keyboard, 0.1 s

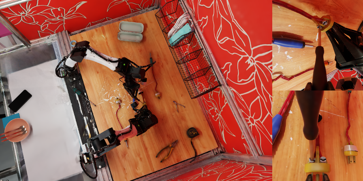R 64 1349 249, 12 60 79, 78 -55 30, 14. L -7 1282 308, 19 72 -67, 58 -63 -51, 18. Camera 1400, 1 97 26, 100 -1 0

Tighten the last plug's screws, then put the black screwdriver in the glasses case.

R> f1 x6 L> i3 e4 l2 x12
